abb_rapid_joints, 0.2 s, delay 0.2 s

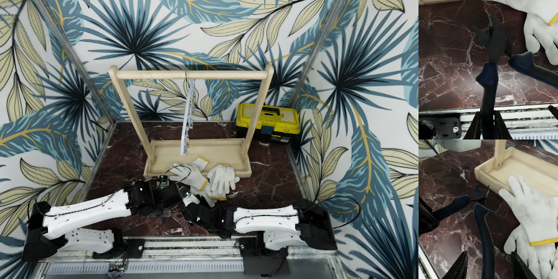R joints 80 73 39 -7 28 20, 146 21 144, 59 56 -58, 70 -71 2, 47. L joints -68 73 61 -72 -14 -63, 125 114 144, 25 -1 -97, -8 -100 -1, 15. Camera -107 -60 888, 62 -2 -78, -1 -100 2
T_ROB_R: MoveAbsJ [79.6,72.8,39.2,-6.9,28.3,20.3], vmax, fine, tool0;
T_ROB_R: g_MoveTo 47.2;
T_ROB_L: MoveAbsJ [-67.6,73.0,61.2,-71.6,-14.3,-62.9], vmax, fine, tool0;
T_ROB_L: g_MoveTo 15.0;

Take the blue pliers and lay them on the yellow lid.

T_ROB_R: MoveAbsJ [78.8,72.9,38.8,-5.2,26.5,18.7], vmax, fine, tool0;
T_ROB_R: g_MoveTo 47.0;
T_ROB_L: g_MoveTo 0.0;
